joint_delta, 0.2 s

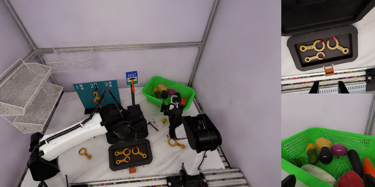R joints 3 99 26 68 10 3, 432 -304 141, 99 -12 -9, -12 -99 -2, 92. L joints -66 104 108 -86 -7 -62, 167 -18 213, 17 -10 -98, -8 -99 8, 22. Camera -126 -65 822, 69 -5 -72, -8 -100 -1

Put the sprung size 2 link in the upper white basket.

L438444433544414428499
